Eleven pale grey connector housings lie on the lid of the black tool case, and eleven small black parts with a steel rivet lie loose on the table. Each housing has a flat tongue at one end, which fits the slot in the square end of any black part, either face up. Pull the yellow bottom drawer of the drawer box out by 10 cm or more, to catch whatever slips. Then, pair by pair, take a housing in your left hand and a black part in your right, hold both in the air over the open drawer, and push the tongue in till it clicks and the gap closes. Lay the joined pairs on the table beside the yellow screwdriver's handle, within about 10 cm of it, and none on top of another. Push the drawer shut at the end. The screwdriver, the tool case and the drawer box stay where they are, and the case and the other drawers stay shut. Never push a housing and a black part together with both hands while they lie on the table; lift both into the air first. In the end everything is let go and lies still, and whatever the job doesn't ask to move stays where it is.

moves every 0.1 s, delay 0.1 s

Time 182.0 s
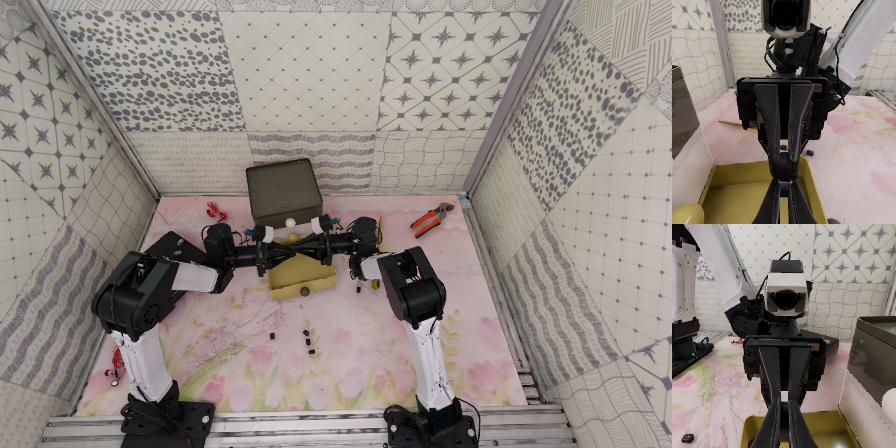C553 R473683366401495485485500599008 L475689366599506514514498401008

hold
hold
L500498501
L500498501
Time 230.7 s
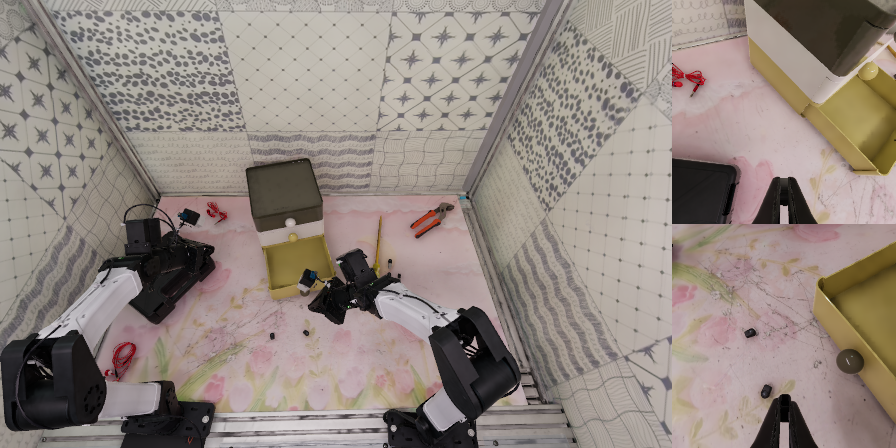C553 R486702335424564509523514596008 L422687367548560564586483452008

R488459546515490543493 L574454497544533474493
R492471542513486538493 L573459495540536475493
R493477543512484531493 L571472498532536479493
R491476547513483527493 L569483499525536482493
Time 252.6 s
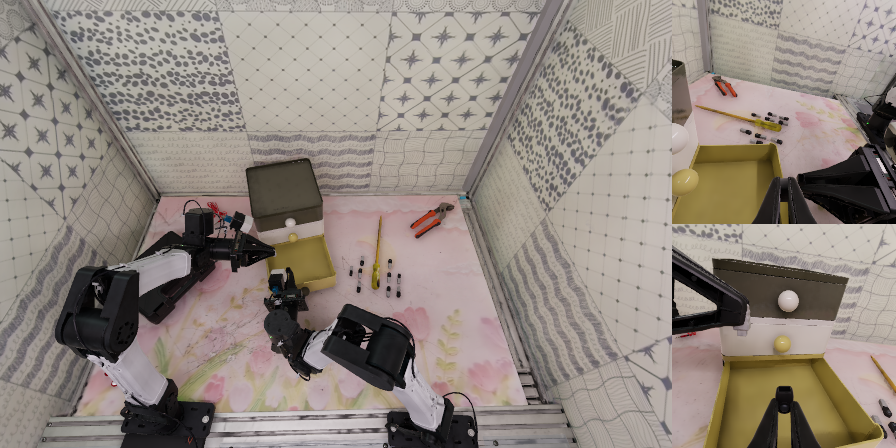C553 R471693354497504600599488503011 L463680361599511501504479402008

R498495501 L502499502
R499498500 L501498500
hold
hold
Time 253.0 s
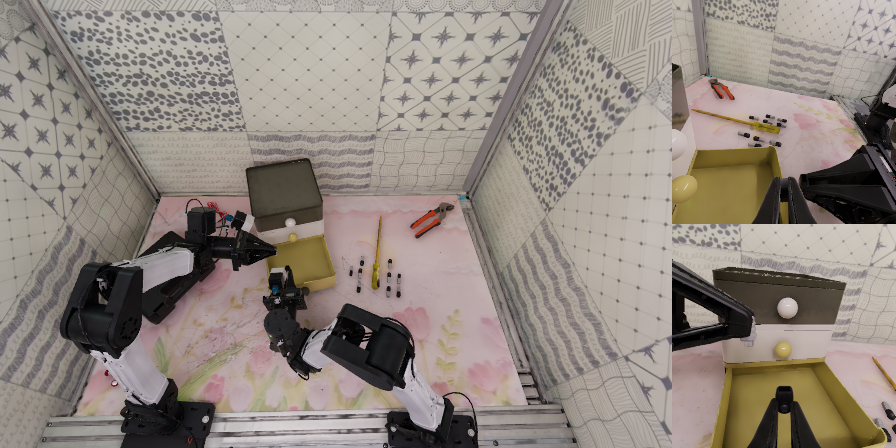C553 R471692354498503600599490503011 L463680362600510499501479402008

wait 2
R498499502 L501501499
R497499503 L503501498
R493499505 L507501494
R491501506 L509503491
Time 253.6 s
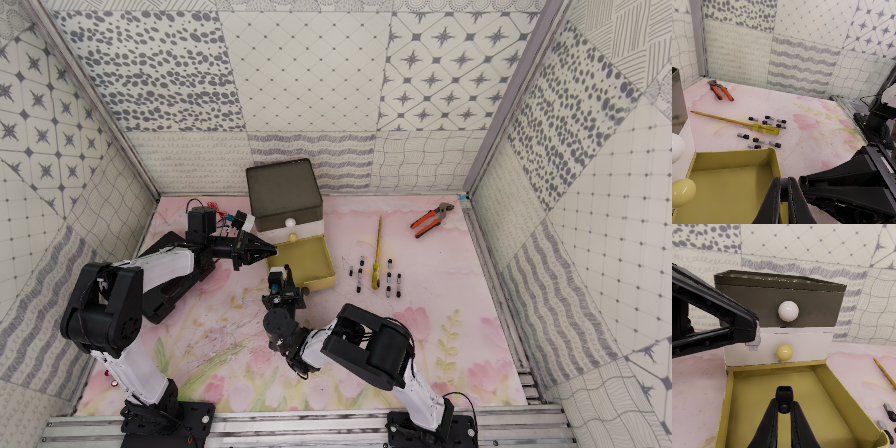C553 R470690355497502600600492503011 L464679361600509499500480402008

R491504506 L508504491
R494508505498500497490 L505503493
R497509503498500496490 L501500498500497501493
R497506502499499497490 L500500498500497501493
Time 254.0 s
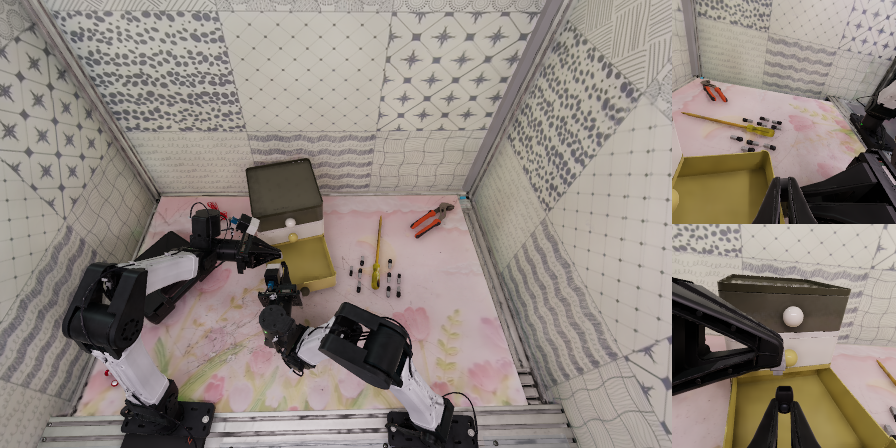C553 R468690356498502600600492502011 L467680359600509497499479402008

R498505501 L499500498500497502493
R499506501 L499501498500497502493
R499506501 L499501498500497502493
R499505501 L499501498
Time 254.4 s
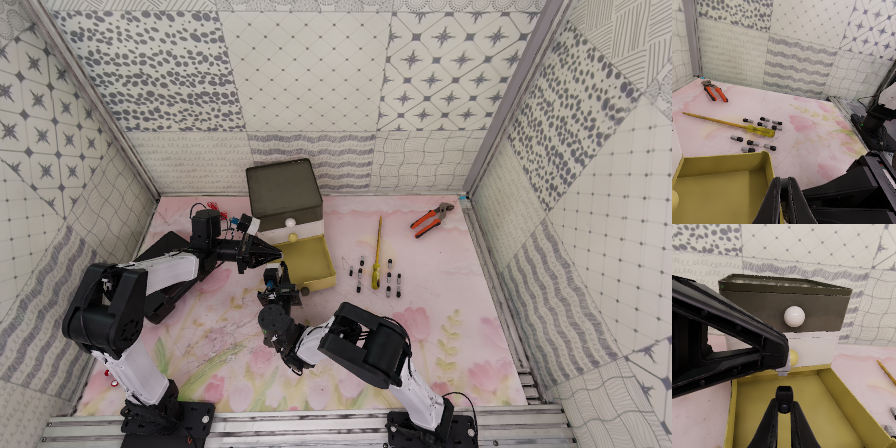C553 R468690356498502600600492502011 L467680359600509498500479402008

R499505501
R499504500
R499503500
hold
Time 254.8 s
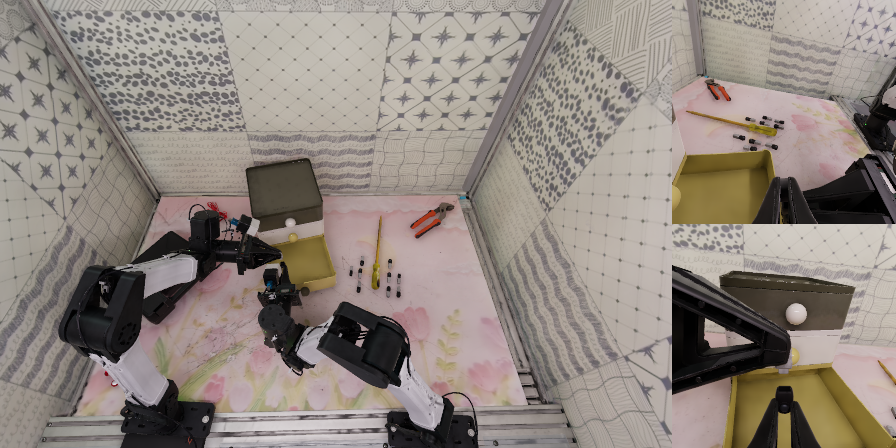C553 R467691357498502600600491502011 L467680359599510500502480402008

hold
hold
hold
R500498501 L500501499
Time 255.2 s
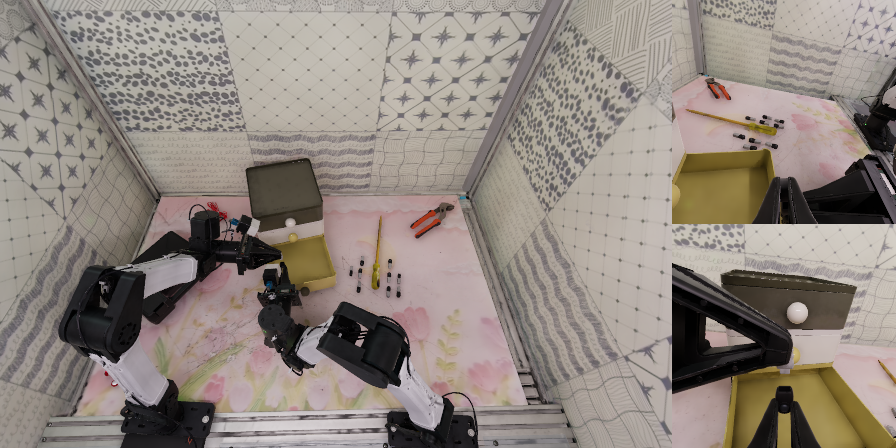C553 R467691357497502600599490503011 L467680359599510500502479402008

R500496501 L500503498
R500494502 L500504498
R500491502 L501505499
R499477503504501507490 L501511498497499501493
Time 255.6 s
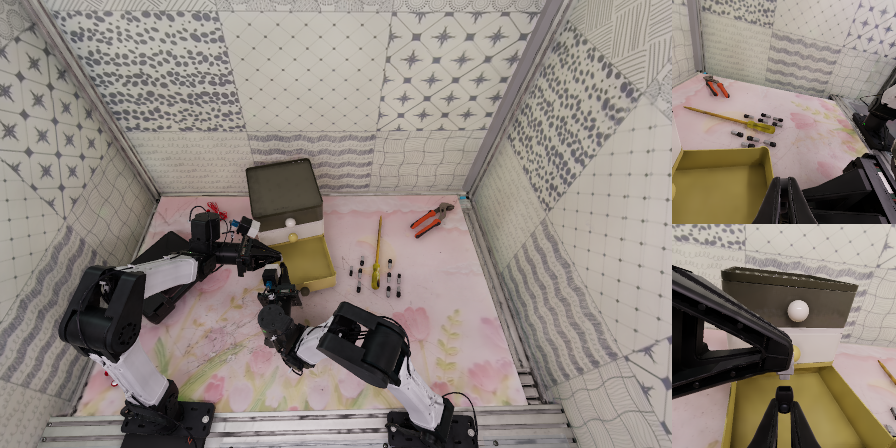C553 R467692357497503600599489503011 L467682358599511499502478403008

R499463503507500513490 L501519498493498503493
R500446503510500520490 L500529496488498505493
R500430503513500526490 L500538491482498506493
R503416502516500532490 L500546486477498507493
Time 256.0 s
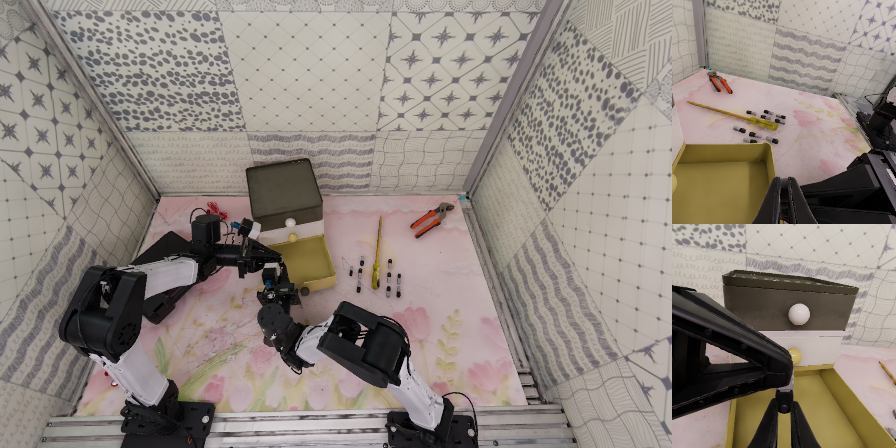C553 R467691357497502600599490503011 L467683358599512502504477403008

R506399502520500538490 L499556482472498509493
R510381500524500545490 L498567477467497511493
R514363498528499552490 L497579471460497513493
R514364498527499552490 L498577472461497513493
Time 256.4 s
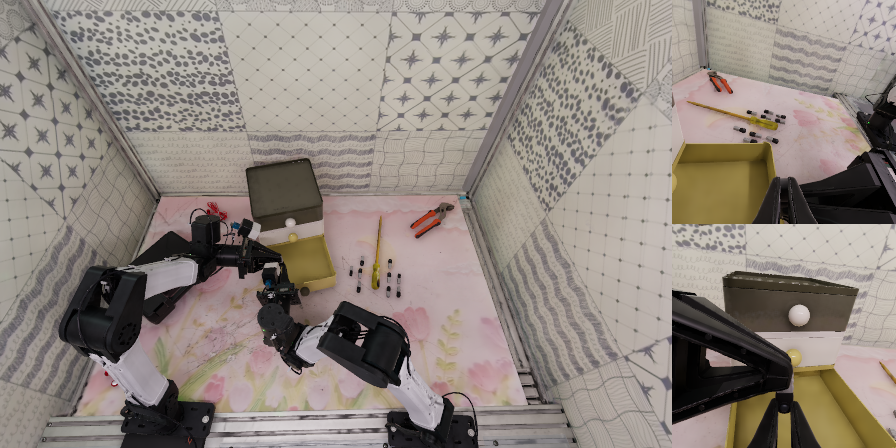C553 R467690357497502600599490503011 L467683358599512502505477403008

R514365498527499551490 L498576472461497513493
R508399500520500538490 L499554481472498509493
R502433502513500525490 L500533490483500504493
R502465501506501512490 L501512495494501501493
R502498500499501499490 L501492500504503498493
R502497500 L501493500504502498493
R502495500 L501494500502502498493
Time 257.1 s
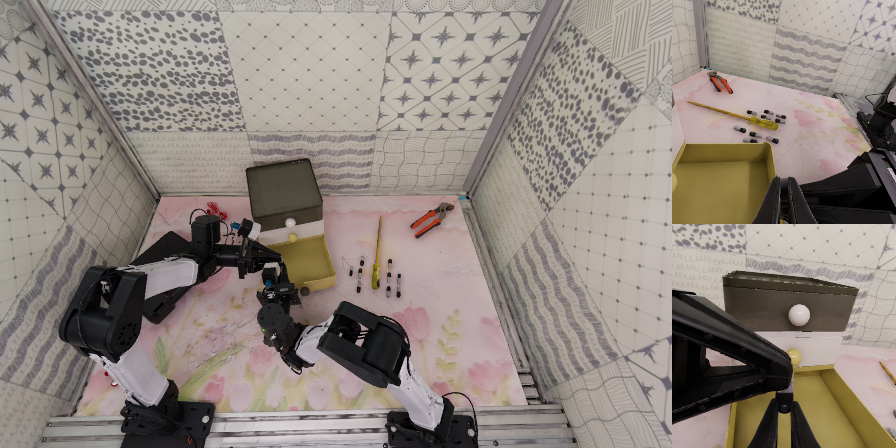C553 R467691357497502600599490503011 L467684358599512502505477403008

R502494500 L501494500502503498493
R502493500 L501494500502503498493
R502493500 L501494500502503498493
R502493500 L501494500502503498493
R502493500 L501494500502503498493
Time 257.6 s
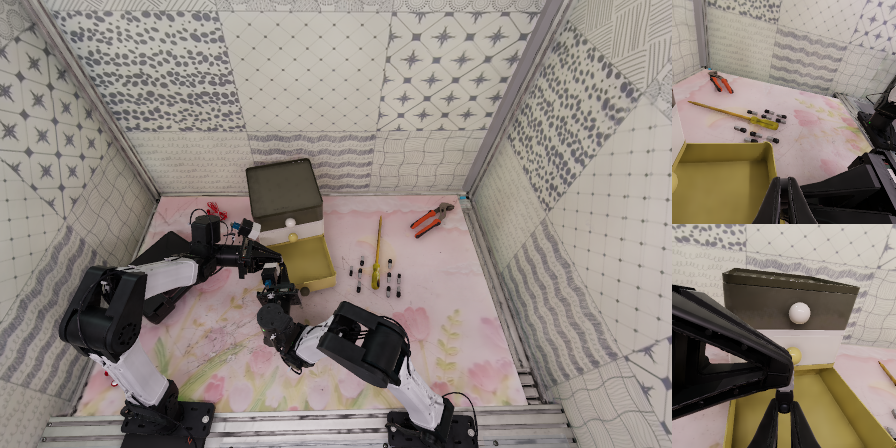C553 R467691357497503600599489503011 L467683358599512502505477403008

R501493500 L501495499502502498493
R501493500 L501498499
R501495500
R500496500
